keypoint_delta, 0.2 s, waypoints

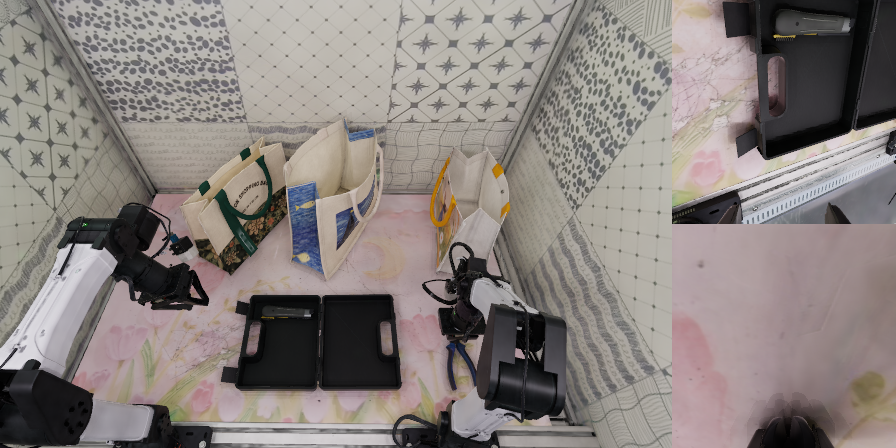R 287 870 347, 0 100 0, 100 0 -1, 23. L -298 667 338, 46 89 -1, 89 -46 -1, 43. Camera 885, -1 77 63, 100 1 0

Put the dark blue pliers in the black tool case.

R499499499522500496475500497 L499501500497500500505497500
